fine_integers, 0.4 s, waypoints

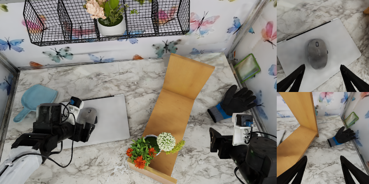R 278 -306 185, 81 -8 -57, -9 -100 0, 85. L 397 195 84, 45 -34 -82, -46 -88 11, 90. Camera 151 1 767, 47 -6 -88, -12 -99 0
27831,-30594,18485,27441,-1259,14262,8479,39710,19473,8397,27195,-6102,7891,8973

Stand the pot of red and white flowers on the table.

27842,-30580,18485,27443,-1252,14265,8460,36572,10123,13756,21570,-12136,8297,9000
